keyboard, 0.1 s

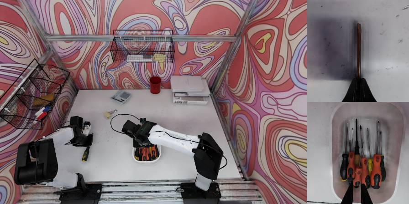R -50 752 335, -5 95 29, 100 3 6, 12. L -398 863 377, 0 98 18, 100 0 2, 4. Camera 883, 0 77 64, 100 0 0

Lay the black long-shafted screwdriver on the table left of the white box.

L> x4
